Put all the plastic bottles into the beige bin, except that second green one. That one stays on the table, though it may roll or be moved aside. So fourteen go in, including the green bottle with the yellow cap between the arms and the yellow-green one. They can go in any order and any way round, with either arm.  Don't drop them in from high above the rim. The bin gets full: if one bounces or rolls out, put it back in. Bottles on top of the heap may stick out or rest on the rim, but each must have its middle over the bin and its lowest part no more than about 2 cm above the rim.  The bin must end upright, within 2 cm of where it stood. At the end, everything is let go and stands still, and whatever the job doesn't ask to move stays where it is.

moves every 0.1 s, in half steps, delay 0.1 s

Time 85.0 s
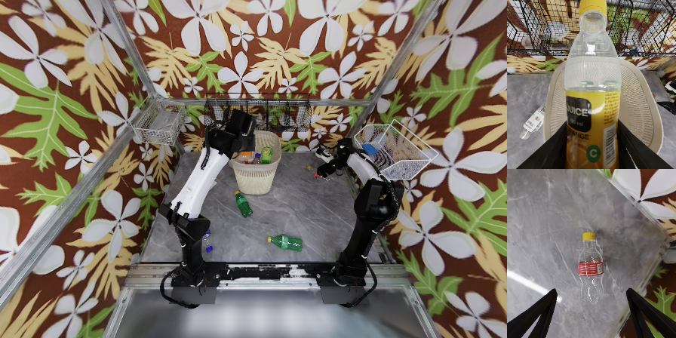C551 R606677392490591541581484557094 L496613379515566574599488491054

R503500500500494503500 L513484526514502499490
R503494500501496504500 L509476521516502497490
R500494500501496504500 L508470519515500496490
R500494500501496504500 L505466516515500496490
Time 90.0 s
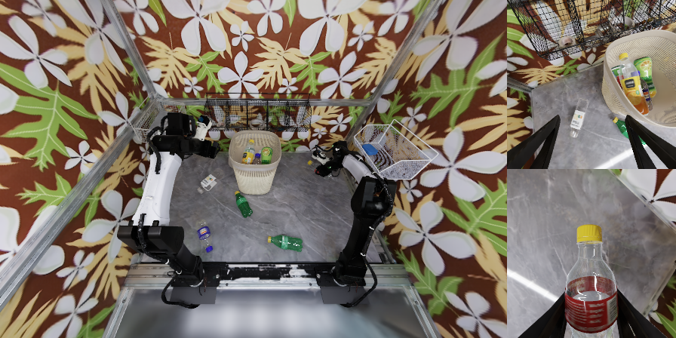C551 R602681395486590541581487557056 L455616376526567569593502463092

R460378486512514511490 L477576490482514509500
R459376484512514511490 L479584494481512508500
R459372484513514513490 L482584497482510509500
R459372482513514513490 L483582498483510508500
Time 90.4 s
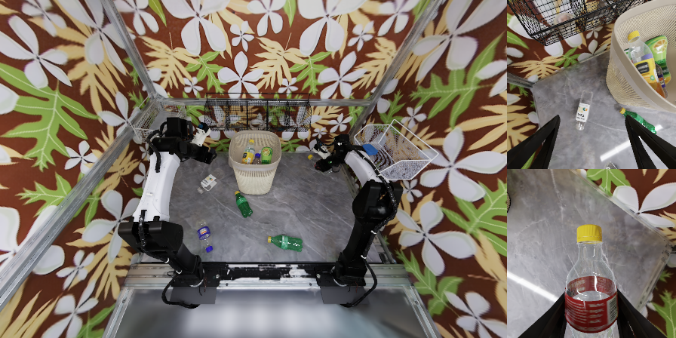C551 R597669394484588544585489552056 L451625375524574563591506459092

R458374480511514514490 L483578504488508510500
R455376480513514516490 L481576508489506512500
R453380477511516517490 L479576509489506512500
R452382472512516518490 L478576510490504510500
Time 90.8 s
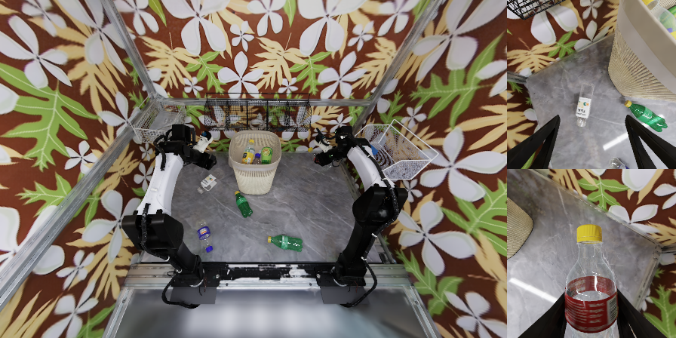C551 R592655393483586549588491546056 L449637375521580556589507455092

R449382472514516520490 L476578509490504510500
R448380470514516520490 L478578508492504509500
R445380473513516523490 L478576508491506508500
R442384473515516524490 L478576508491506508500
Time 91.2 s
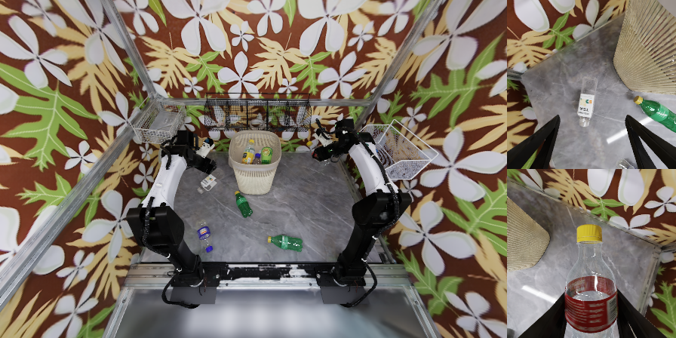C551 R585642391480583553592497540056 L446647376518584552588510453092

R439390469513516526490 L478576508491506508500
R438394468513516528490 L479580506491506508500
R434394469514516530490 L481580505491506508500
R434394469515516531490 L479578506492506506500
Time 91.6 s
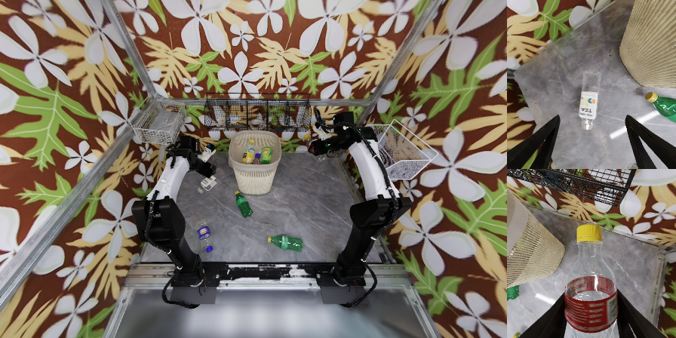C551 R576631388475578557594505534056 L444658378515587547586512451092

R431394469515516531490 L482578507491508508500
R430392471516516533490 L482578507489508506500
R432392470518516535490 L487572506489508506500
R434394469518518535490 L488568502489508506500
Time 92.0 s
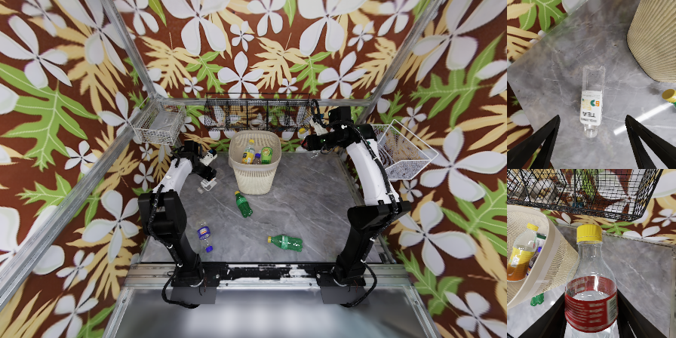C551 R564622386468573561594517529056 L442668380512589543584514447092

R435392473521518535490 L492548496491504505500
R434386479525518534490 L494530492493502501500
R434390489530520530490 L497518490
R434394495531522529490 L500516490
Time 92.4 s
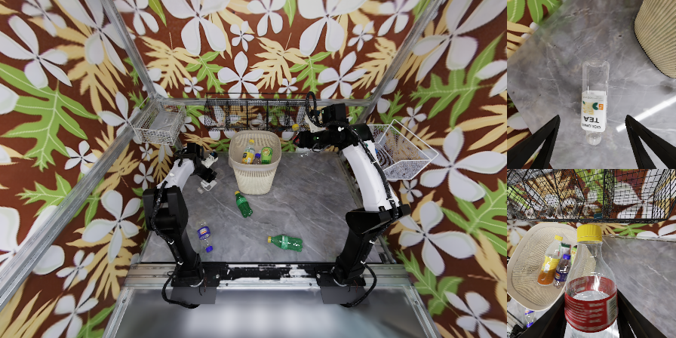C551 R552614382461567564592530525056 L440674381510591541582516445092

R431404504535524524490 L500516490
R430414513534524519490 L500516490
R432434521534526514490 L500516490
R434450530530526509490 L500514490
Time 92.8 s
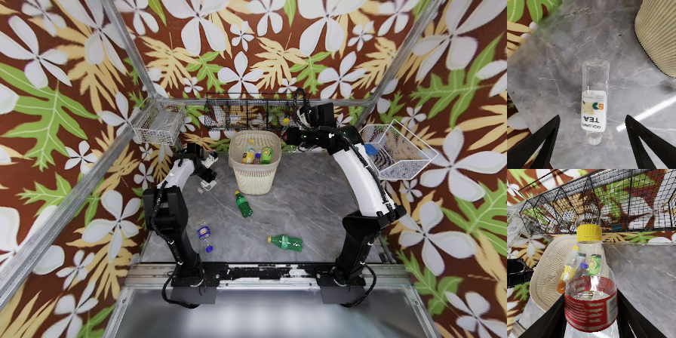C551 R538607381460558571591535523056 L440674381510591541582516445092

R439478542527526501490 L502510493
R442504549522524495490 L505504496
R456518544518522491490 L506500498
R469510535517520492490 L504500499
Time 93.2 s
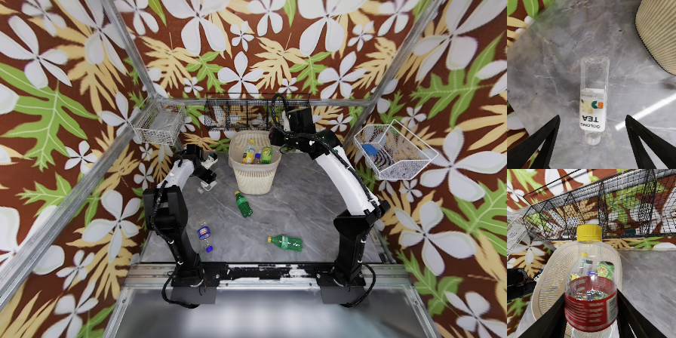C551 R525610384465554577593532520056 L440676380510591539582514445092

R480496529518518493490
R493482523517516499490
R495482519514514499490
R497482518514512499490
